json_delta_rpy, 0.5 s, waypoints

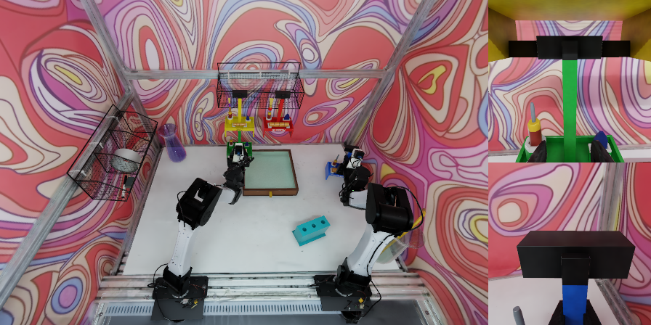R 505 -436 159, 97 -22 -2, -22 -97 0, 14. L 544 83 197, 98 -1 20, -1 -100 -2, 32. Camera -122 58 885, 64 0 -77, -1 -100 -1

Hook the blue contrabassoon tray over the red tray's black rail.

{"right": {"position": {"x": -0.7, "y": 8.4, "z": 7.2}, "rotation": {"roll": -0.3, "pitch": -1.1, "yaw": 0.0}, "grip": 0.00}, "left": {"position": {"x": -13.0, "y": 0.2, "z": 4.2}, "rotation": {"roll": -0.2, "pitch": -0.2, "yaw": 0.0}, "grip": 0.36}}
